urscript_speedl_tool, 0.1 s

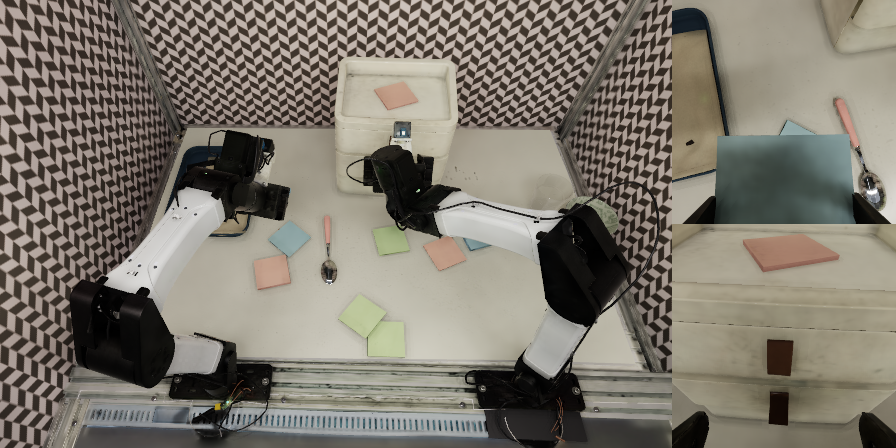R 115 655 617, 6 36 93, 100 -2 -5, 93. L -162 676 528, 13 82 55, 97 1 -25, 76. Camera 859, -2 82 57, 100 2 0

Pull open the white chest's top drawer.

speedl(in_tool([-0.014, -0.001, 0.016, -0.03, 0.03, -0.03]), a=5) # right
rq_move(0) # right
speedl(in_tool([-0.001, -0.028, -0.017, 0.05, 0.02, -0.04]), a=5) # left
rq_move(158) # left
